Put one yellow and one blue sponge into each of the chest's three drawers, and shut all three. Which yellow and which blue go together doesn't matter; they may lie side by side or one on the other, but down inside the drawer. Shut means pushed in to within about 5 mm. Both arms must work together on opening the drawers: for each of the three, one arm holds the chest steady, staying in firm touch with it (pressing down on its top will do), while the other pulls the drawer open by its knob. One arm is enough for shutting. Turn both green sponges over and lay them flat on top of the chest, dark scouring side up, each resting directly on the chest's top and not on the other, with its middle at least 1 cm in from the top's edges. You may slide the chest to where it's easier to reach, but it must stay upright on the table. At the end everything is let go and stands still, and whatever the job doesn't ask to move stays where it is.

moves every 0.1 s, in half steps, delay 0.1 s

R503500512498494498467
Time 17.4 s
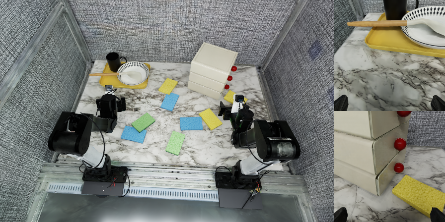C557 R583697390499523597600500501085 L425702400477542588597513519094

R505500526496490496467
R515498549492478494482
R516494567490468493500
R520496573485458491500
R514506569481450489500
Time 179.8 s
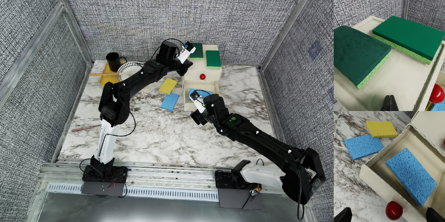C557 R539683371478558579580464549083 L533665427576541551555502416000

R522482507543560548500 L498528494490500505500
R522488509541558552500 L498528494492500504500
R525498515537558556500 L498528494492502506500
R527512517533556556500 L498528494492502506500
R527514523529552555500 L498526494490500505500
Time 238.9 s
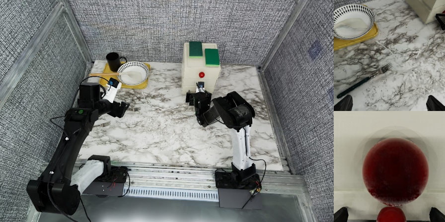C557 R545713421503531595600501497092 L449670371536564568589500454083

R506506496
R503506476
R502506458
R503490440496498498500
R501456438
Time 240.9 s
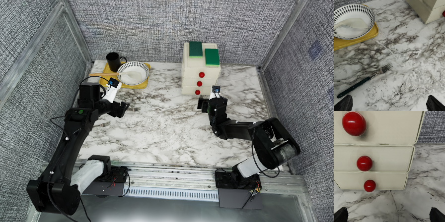C557 R557691395503532595600501497092 L448670372536564568589500454083

hold
hold
hold
hold
hold
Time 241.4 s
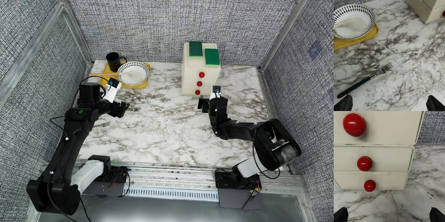C557 R557691395503532595600501497092 L448670372536564569589500454083

hold
hold
hold
hold
hold
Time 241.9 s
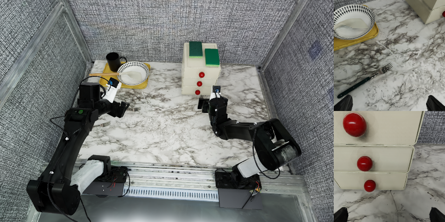C557 R557691395503532595600501497092 L448670372536564569589500454083

hold
hold
hold
hold
hold
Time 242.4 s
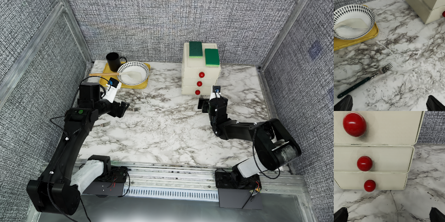C557 R557691395503532595600501497092 L448670372536564569589500454083

done
